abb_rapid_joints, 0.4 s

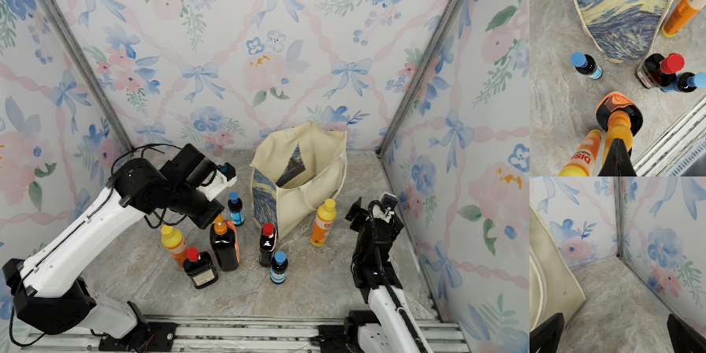R joints 1 44 21 14 25 8, 303 -373 216, 89 -42 -16, -43 -90 -6, 92. L joints -44 86 105 -82 0 -1, 234 77 295, 32 -31 -89, -69 -72 0, 0. Camera -112 -52 856, 64 1 -77, 1 -100 0
T_ROB_R: MoveAbsJ [1.5,44.3,21.0,13.6,25.2,7.7], vmax, fine, tool0;
T_ROB_R: g_MoveTo 92.2;
T_ROB_L: MoveAbsJ [-44.5,86.0,105.2,-81.7,-0.5,-1.0], vmax, fine, tool0;
T_ROB_L: g_MoveTo 0.0;

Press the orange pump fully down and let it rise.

T_ROB_L: MoveAbsJ [-44.9,85.0,96.8,-75.0,-0.7,-1.5], vmax, fine, tool0;
